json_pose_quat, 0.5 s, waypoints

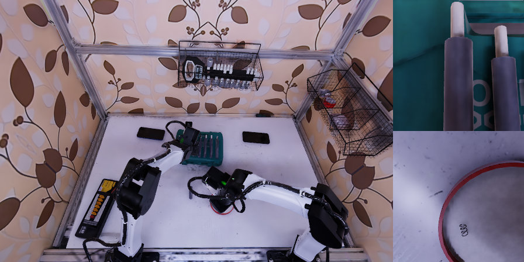R 193 -30 70, 7 11 -99, 65 -76 -3, 19. L 473 100 86, 65 -7 -76, -10 -99 0, 13. Camera -107 92 909, 63 -3 -77, -2 -100 3
{"right": {"position": [0.193, -0.030, 0.070], "rotation": [0.037, -0.937, -0.344, -0.053], "gripper": 0.019}, "left": {"position": [0.473, 0.100, 0.086], "rotation": [0.017, 0.936, -0.047, 0.349], "gripper": 0.013}}

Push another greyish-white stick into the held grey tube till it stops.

{"right": {"position": [0.193, -0.029, 0.070], "rotation": [0.037, -0.936, -0.345, -0.054], "gripper": 0.018}, "left": {"position": [0.470, 0.101, 0.078], "rotation": [0.010, 0.938, -0.044, 0.344], "gripper": 0.000}}
